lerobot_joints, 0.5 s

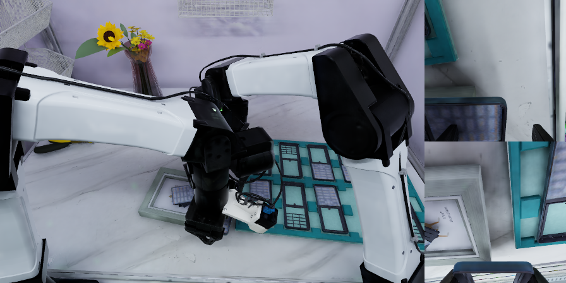R joints 43 119 95 -78 -14 55, 227 -38 75, -33 5 -94, -24 -97 3, 53. L joints -67 106 79 -63 0 36, 127 -10 75, -1 0 -100, -97 24 1, 60. Camera -148 -32 558, 73 5 -68, 5 -100 -2
{"right_j1.pos": 42.8, "right_j2.pos": 118.8, "right_j3.pos": 94.6, "right_j4.pos": -77.6, "right_j5.pos": -14.3, "right_j6.pos": 54.8, "right_grip.pos": 56, "left_j1.pos": -67.2, "left_j2.pos": 106.4, "left_j3.pos": 78.9, "left_j4.pos": -62.7, "left_j5.pos": 0.3, "left_j6.pos": 36.0, "left_grip.pos": 64}

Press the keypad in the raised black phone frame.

{"right_j1.pos": 42.7, "right_j2.pos": 117.9, "right_j3.pos": 94.1, "right_j4.pos": -77.7, "right_j5.pos": -16.0, "right_j6.pos": 54.9, "right_grip.pos": 42, "left_j1.pos": -68.0, "left_j2.pos": 105.8, "left_j3.pos": 77.4, "left_j4.pos": -62.2, "left_j5.pos": 0.8, "left_j6.pos": 35.3, "left_grip.pos": 64}
